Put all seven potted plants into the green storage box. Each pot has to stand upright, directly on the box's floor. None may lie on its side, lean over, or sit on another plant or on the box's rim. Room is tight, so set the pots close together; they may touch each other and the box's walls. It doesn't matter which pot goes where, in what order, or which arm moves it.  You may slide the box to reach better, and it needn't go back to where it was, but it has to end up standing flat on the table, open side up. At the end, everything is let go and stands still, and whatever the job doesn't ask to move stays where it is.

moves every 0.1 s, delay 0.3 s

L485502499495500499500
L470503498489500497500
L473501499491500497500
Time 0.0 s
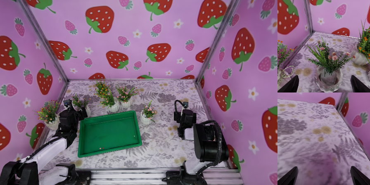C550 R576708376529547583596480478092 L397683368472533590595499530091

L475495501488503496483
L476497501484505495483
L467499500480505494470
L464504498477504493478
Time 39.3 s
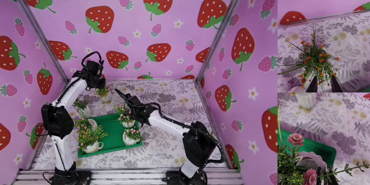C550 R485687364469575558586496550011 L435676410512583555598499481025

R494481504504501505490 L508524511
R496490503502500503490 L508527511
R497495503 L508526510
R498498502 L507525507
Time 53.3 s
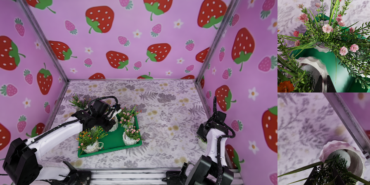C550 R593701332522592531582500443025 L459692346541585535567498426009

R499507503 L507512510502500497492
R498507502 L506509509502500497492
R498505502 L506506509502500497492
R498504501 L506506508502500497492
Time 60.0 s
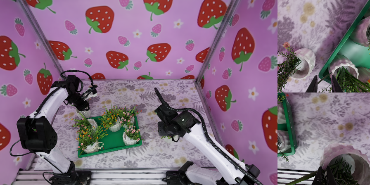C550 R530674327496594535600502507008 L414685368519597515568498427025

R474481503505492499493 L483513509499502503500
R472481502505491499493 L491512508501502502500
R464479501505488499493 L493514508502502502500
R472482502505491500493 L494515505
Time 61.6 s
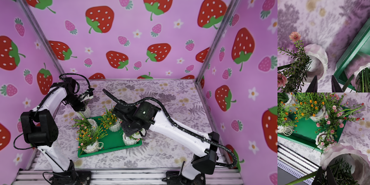C550 R486661325480593531585501553008 L404695373514598513566500425025

R468490498503489501493
R467492497502489500493
R459492496503487501493
R467494497503489501493
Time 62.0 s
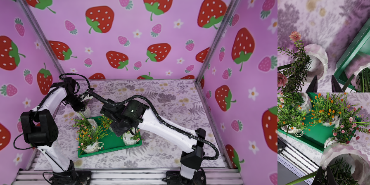C550 R474659324476593528577501563008 L404695373514598513566500425025

R471504496502489501493
R473512497502489500493
R466517497502488501493
R468524499503489503493
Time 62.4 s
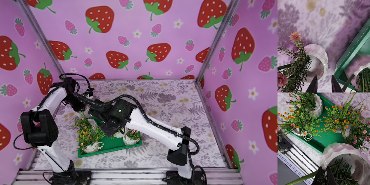C550 R462659323473593525570501572008 L404695373514598513566500425025

R474523500504490505493
R483520502504492506493
R487510503504494507493
R487495503505495510493
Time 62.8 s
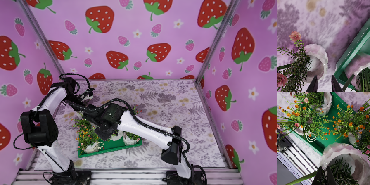C550 R455668321475595521562500578008 L404695373514598513566500425025

R488488504506497511493
R492486504505498510493
R494486503505499509493
R495487503505499508493
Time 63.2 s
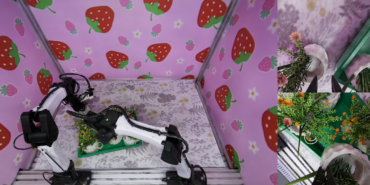C550 R453680321476595518558499582008 L404695373514598513566500425025

R495488503504499507493
R496488503504499507493
R495488503504499507493
R496487503504500507493
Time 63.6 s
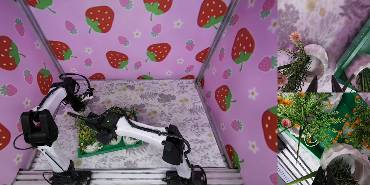C550 R453682321474595518557500582008 L404695373514598513566500425025

R497483503504500507493
R496480503504500507493
R497479503504500507493
R497479503504500507493
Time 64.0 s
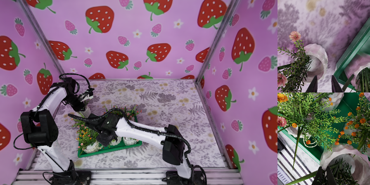C550 R452685321474595518557500582008 L404695372514598513566500425025

R497479503504500507493
R498481503504500506493
R498488502503500504493
R499497502
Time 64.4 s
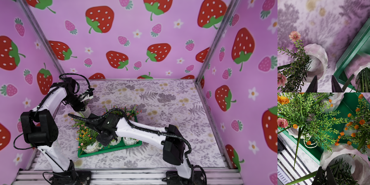C550 R452684321472594519557500582008 L404695372514598513566500425025

R500504502
R500505501
R500504501
R499502501
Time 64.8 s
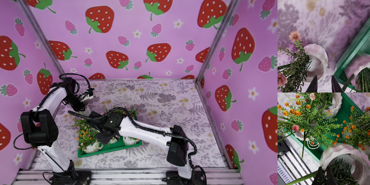C550 R451679321467592521557501582008 L404695372514598513566500425025

R499502500
R499502500
R499502500
R499502500
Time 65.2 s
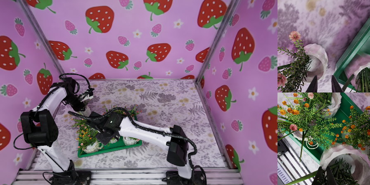C550 R452679322468592522557500582008 L404695372514598513566500425025

R499502500
R499502500
R499502500
R499502500
R499502500
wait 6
R500509499 L501508500
R501520499501500501493 L501517500
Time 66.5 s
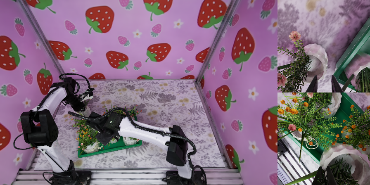C550 R452680322468592522557500582008 L404695372514598513566500425025

R501535499 L501523502
R503538499501499502493 L501522505
R499522501502499504493 L500516508
R496512501503500506493 L500510509
R495505501503500507493 L500506509
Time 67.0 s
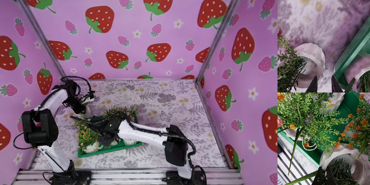C550 R452687321470593521557500582008 L404699370514598510566498425025

R498507500502500506493 L500504508
R502506499501500504493 L500504505
R503502498501500504493 L501503505
R502498498501500505493 L501502504
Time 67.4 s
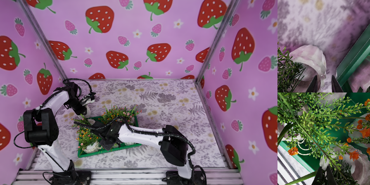C550 R453699321470593521556499583008 L404704371514598511566499425025

R503497497501500504493 L500501504
R504495497501500504493 L501501504
R504498497501500503493 L501501503
R504500497 L501501503
